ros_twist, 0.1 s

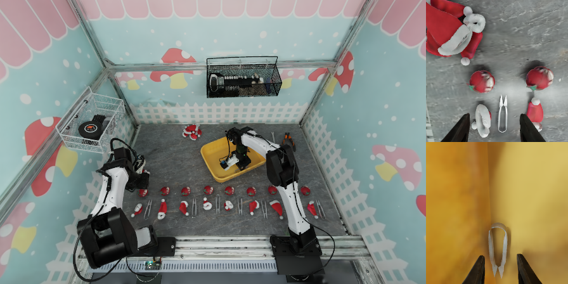R 380 -108 37, -13 -6 -99, 91 39 -14, 32. L 237 375 122, 20 1 -98, 0 -100 -1, 50. Camera -121 42 884, 63 0 -78, -1 -100 0

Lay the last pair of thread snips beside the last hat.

right_twist: {linear: {x: 0.000, y: 0.000, z: 0.000}, angular: {x: 0.00, y: -0.02, z: 0.03}}
right_gripper: {position: 0.033}
left_twist: {linear: {x: 0.000, y: 0.000, z: 0.000}, angular: {x: 0.00, y: 0.00, z: 0.00}}
left_gripper: {position: 0.050}
